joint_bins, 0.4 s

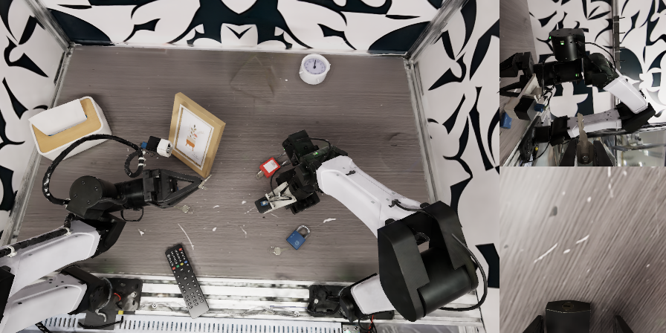R joints 24 99 57 -48 -10 -93, 250 -157 19, -6 17 -98, 88 47 2, 54. L joints -21 80 16 73 56 -92, 229 62 206, 20 -98 6, -8 5 100, 15. Camera 66 -47 777, 34 0 -94, 3 -100 1

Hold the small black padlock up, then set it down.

128 127 127 128 128 128 147 128 128 128 128 128 128 0
